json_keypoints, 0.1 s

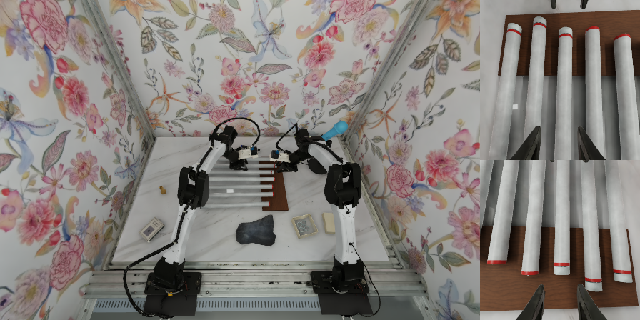R 489 -132 65, 7 60 -80, 100 -1 8, 32. L 499 31 71, 5 -58 -81, -100 -1 -6, 37. Camera -133 63 887, 63 0 -77, -1 -100 0
{"right": {"points": [480.9, -203.7, 160.3, 463.1, -131.7, 62.5, 515.1, -132.1, 66.6]}, "left": {"points": [492.5, 100.9, 168.3, 470.4, 31.1, 69.1, 527.3, 31.4, 72.5]}}

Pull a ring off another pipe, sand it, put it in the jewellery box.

{"right": {"points": [483.1, -200.8, 151.8, 463.6, -127.7, 54.9, 516.8, -128.6, 58.2]}, "left": {"points": [494.3, 100.4, 153.1, 466.0, 25.3, 59.4, 523.3, 24.7, 60.1]}}
